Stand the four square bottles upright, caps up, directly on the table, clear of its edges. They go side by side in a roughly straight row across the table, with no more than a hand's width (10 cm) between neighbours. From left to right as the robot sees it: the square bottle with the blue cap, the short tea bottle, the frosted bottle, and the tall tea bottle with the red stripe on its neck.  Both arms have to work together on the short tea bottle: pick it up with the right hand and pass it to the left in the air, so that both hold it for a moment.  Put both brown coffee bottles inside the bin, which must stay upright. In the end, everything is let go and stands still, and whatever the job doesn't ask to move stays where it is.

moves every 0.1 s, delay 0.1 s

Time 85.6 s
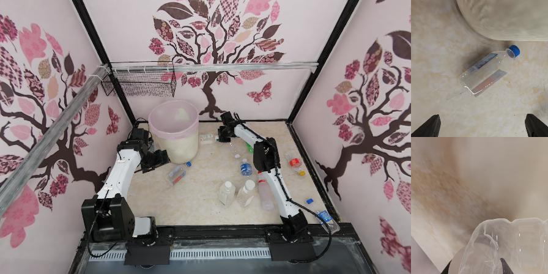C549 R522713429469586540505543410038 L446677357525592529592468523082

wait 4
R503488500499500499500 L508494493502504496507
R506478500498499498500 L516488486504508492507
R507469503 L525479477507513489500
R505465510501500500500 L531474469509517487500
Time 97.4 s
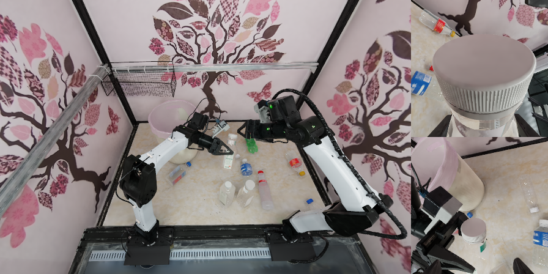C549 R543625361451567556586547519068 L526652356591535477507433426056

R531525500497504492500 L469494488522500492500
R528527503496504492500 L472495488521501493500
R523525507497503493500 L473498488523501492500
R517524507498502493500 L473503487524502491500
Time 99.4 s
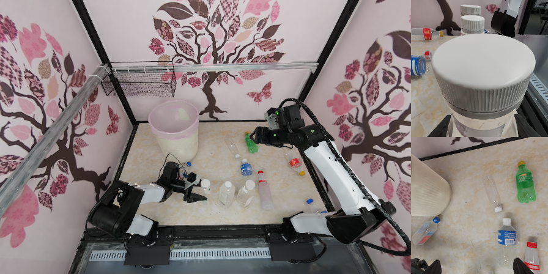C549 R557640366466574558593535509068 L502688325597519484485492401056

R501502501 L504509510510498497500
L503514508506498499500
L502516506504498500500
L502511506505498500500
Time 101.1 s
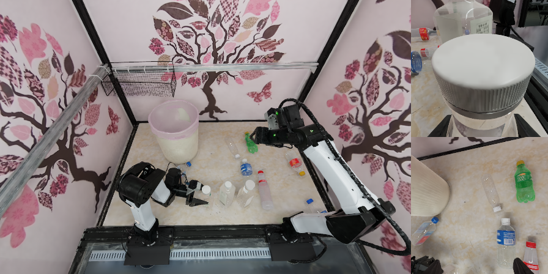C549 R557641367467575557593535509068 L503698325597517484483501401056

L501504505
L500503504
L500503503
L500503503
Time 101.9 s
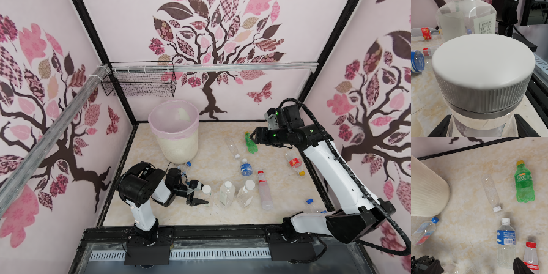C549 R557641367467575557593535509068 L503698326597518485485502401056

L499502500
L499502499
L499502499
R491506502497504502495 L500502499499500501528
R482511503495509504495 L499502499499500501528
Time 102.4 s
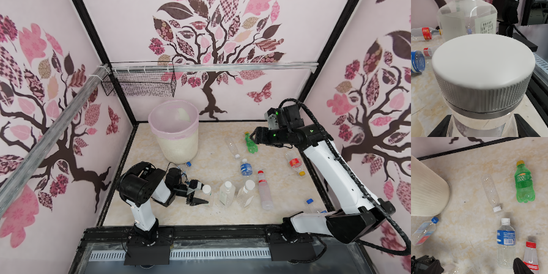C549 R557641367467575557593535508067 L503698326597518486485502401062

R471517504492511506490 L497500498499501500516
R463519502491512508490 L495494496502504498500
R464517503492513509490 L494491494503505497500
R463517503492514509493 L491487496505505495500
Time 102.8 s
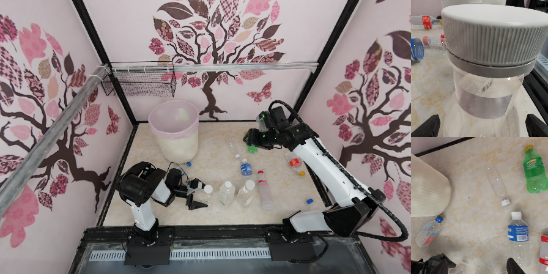C549 R546648367467579552592540498052 L502702326597523487488494401083

R463516503492514509500 L490483497506506494500
R461517503492514508500 L490482496506506494500
R474509503495511506500 L494482495506507494500
R473507503496511507500 L494483493505507493500
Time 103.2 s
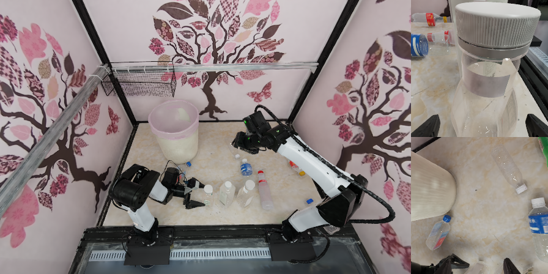C549 R534656367467583546589543485049 L498700327596524489490496401083

R471505503496512508500 L493483494504507493500
R461509501495512508500 L492481496505506493500
R470505502496509506500 L495480496506506493500
R470504503497510507500 L496481495505506492500
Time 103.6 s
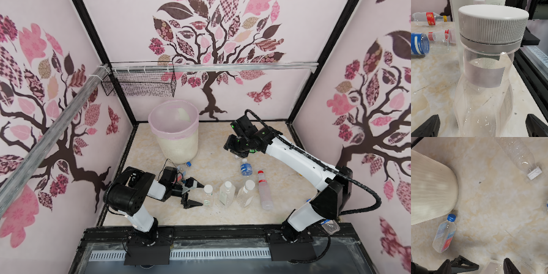C549 R526662366467584543586546476049 L496700327596525489489496401083

R469502504497511508500 L495483494504507492500
R461506503496512509500 L494482496505506492500
R456511502494511508500 L494479497506506492500
R457513502494512508500 L493479495505505492500
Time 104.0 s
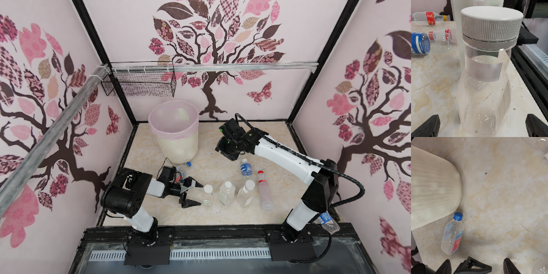C549 R516667366466585540581548466049 L494700328596525488489496401083

R458512502494513508500 L493479495504505492500
R459512502495512508500 L492479495503504492500
R459512502495512508500 L491478495503503492500
R461512503495511508500 L491478495502502492500
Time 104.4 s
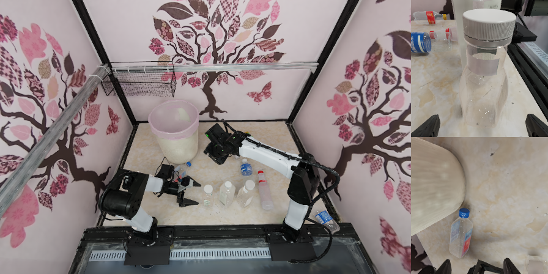C549 R503675366465587536575549455049 L491699328595527488488497401083

R462514503496511507500 L487476497500499494500
R461516503496510507500 L483475499498496495500
R471509502497508506500 L486476499499496495500
R474508503498507505500 L481476502497492498500
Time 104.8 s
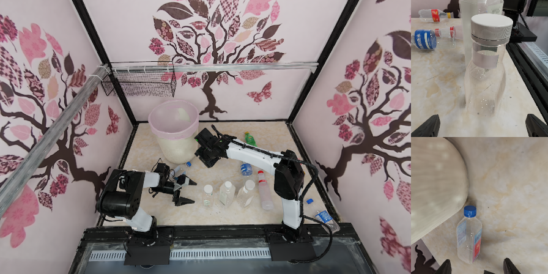C549 R492683367464587533568549446049 L486696329595528491492495400083

R476508504499506505500 L475476505494487501500
R476508505500504504500 L469475512493482503500
R478512504500503503500 L469477511492480504500
R484511504 L471481510491480505500
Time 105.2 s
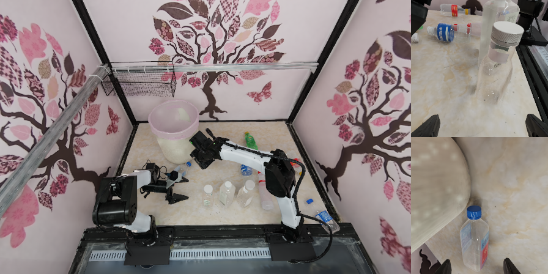C549 R486688369463587533564550441049 L477691333594533504508489401083

R487508505 L472483510489479505500
R490501504 L473484512489478506500
R492498502 L473484513489478506500
R494496501 L473484513490477506500
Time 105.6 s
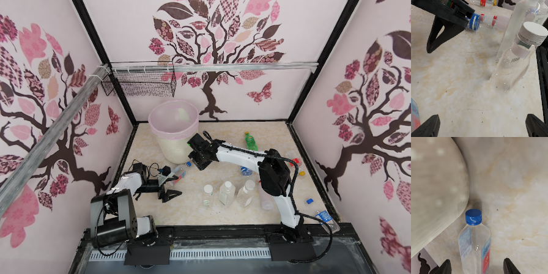C549 R484692370462586533563550440049 L466688337586545524535482408083

R495495500 L473485514490477506500
R495496500 L473486514491476505500
R495496500 L473485515491476506500
R496497499 L472485515492476506500
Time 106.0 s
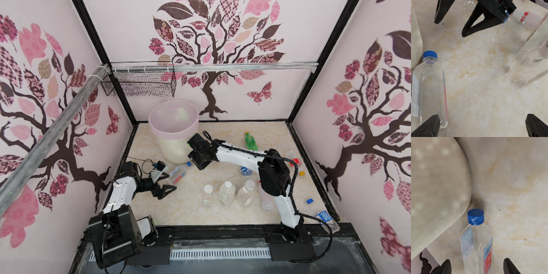C549 R483692370461586534562551440049 L458686340576554536555477420083

R498498498 L472484515493476507500
L471485515494475507500
L471485515494475507500
R502501500 L470483515495474507500
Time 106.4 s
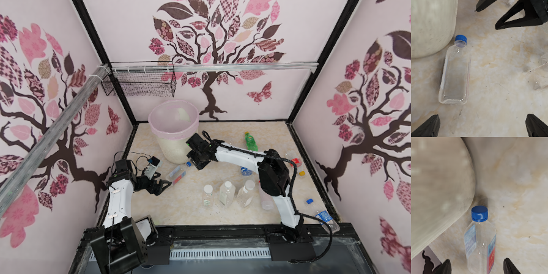C549 R482691370460585534561552441049 L450684343560566546574475438083

R503502500 L469482516496474508500
R502502500 L469482516497474509500
R502502500 L468481516498474509500
L468481516498474509500
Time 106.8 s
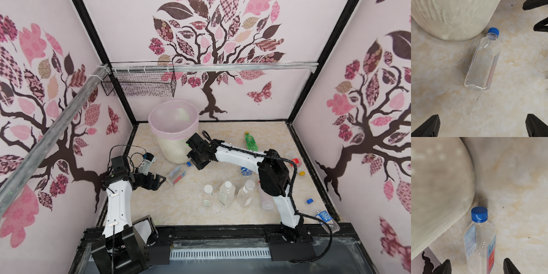C549 R482691370461586534562552441049 L440683345538577552591479465083

L469480517499474510500
L470479517500474510500
L469479516500474510500
L469479516501475509500
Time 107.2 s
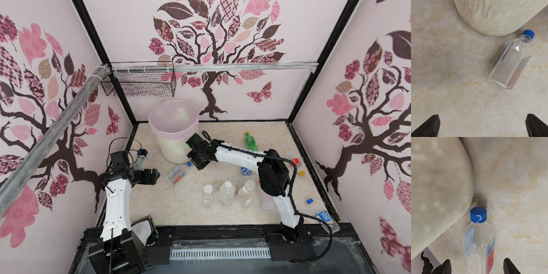C549 R482691370462586534562551440049 L432681347519583552598486486083

L472480515501477508500
L478482514502481507500
L482482513503484506500
L485483512504487505500
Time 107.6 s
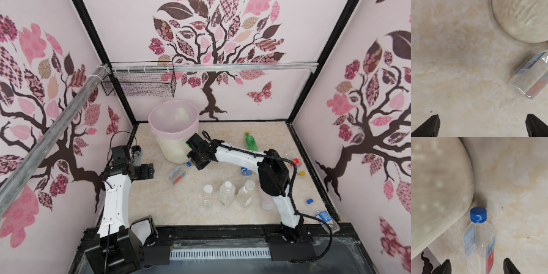C549 R482691370462586534562551440049 L425679349501587549600494508083

L487482512505488505500
L488482512505489504500
L492483512506492503500
L493482513506493502500
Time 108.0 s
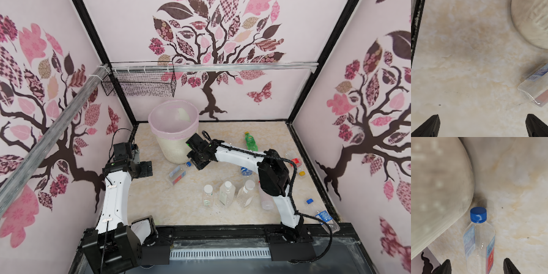C549 R482691370462586534562551440049 L422678350492589546598499519083

L495482514506494502500
L496482514507496501500
L498484513507497501500
L499485511508498501500
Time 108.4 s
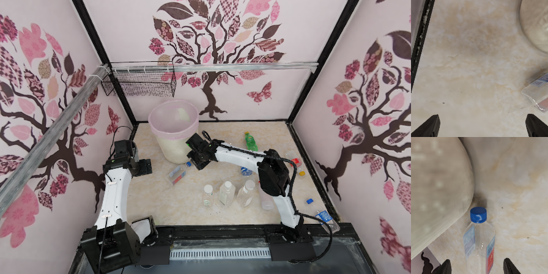C549 R482691370462586534562551440049 L420677351488589544597501524083

L500485511508499501500
L499485511508500501500
L500485511508500500500
L500485511508500500500
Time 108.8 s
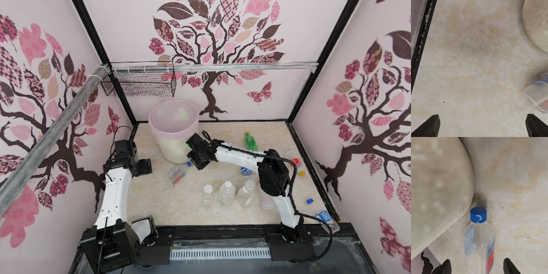C549 R482691370462586534562551440049 L420677351487589544597501526083

L500488510507501500500
L501492507505501500500
L501496504
L501498502
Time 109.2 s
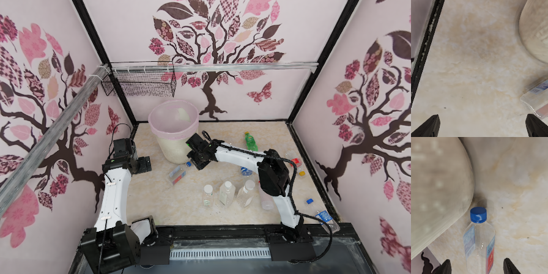C549 R482691370462586534562551440049 L419674353486587548596501526083

hold
hold
hold
hold
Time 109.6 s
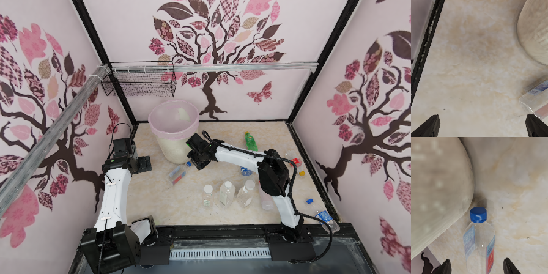C549 R482691370462586534562551440049 L420674354487586549597500526083

hold
R496505502500498503495
R492510505501497506495
R490521508502496508491
R489528513504495510494
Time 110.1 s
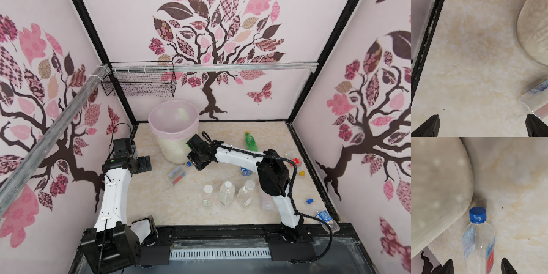C549 R482693370460585534561552441043 L420674354487586549597500526083

R486531517504496508500
R482531518503497506500
R482518514503497505500
R481511512503497505500
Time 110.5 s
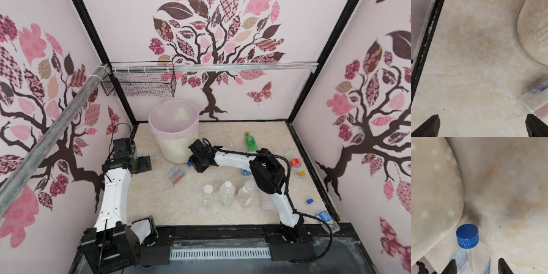C549 R481706373457584533561554442038 L420674354487586549597500526083

R480503514504498506500
R481498514504498506500
R482501512503498505500
R485502511502498504500
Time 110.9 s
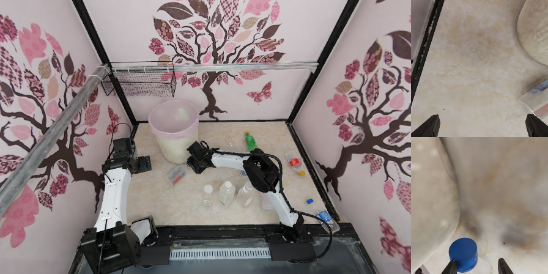C549 R478711375456583534560555442038 L420674354487586549597500526083

R486501510502498504500
R487502509502498503500
R489501508502498503500
R488501508502498503500
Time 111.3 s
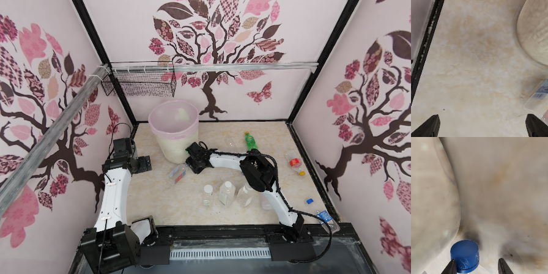C549 R475713377455582534560556443038 L420674354487586549597500526083

R490503508502498502500
R490505507
R492506506
R494506504
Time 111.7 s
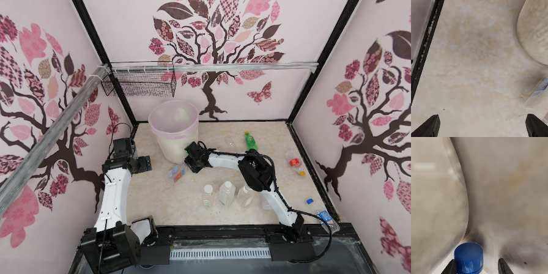C549 R473713379454581535559558444038 L420674354487586549597500526083

R496505503
R497505502500498500495
R498505502500498500495
R498505502500498500490
